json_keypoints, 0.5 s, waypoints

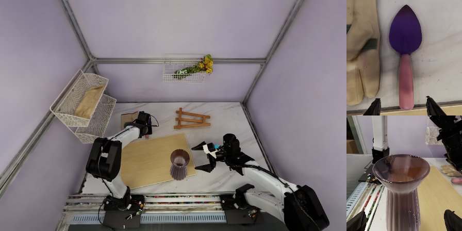R 166 -65 195, -6 98 -17, 100 6 2, 92. L 413 236 84, 56 7 -83, 13 -99 0, 51. Camera -124 55 882, 64 -1 -77, -1 -100 1
{"right": {"points": [172.8, -183.2, 215.9, 109.7, -68.8, 194.2, 221.7, -61.7, 196.2]}, "left": {"points": [346.6, 227.2, 183.5, 417.7, 200.8, 84.0, 408.8, 271.2, 84.3]}}

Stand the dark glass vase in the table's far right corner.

{"right": {"points": [163.9, -109.2, 185.0, 98.7, 5.4, 170.3, 211.4, 13.5, 168.8]}, "left": {"points": [346.6, 227.4, 183.6, 417.6, 201.5, 84.0, 408.9, 270.8, 84.3]}}
